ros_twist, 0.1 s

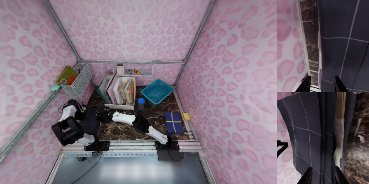R 206 313 91, 16 66 -73, -5 -74 -68, 35. L 209 495 93, -2 24 -97, -3 -97 -24, 37. Camera -120 -58 884, 64 0 -76, -1 -100 -1

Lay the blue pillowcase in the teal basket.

right_twist: {linear: {x: 0.004, y: -0.072, z: 0.089}, angular: {x: 0.02, y: 0.00, z: 0.00}}
right_gripper: {position: 0.035}
left_twist: {linear: {x: -0.002, y: -0.027, z: 0.080}, angular: {x: 0.00, y: 0.00, z: 0.00}}
left_gripper: {position: 0.037}
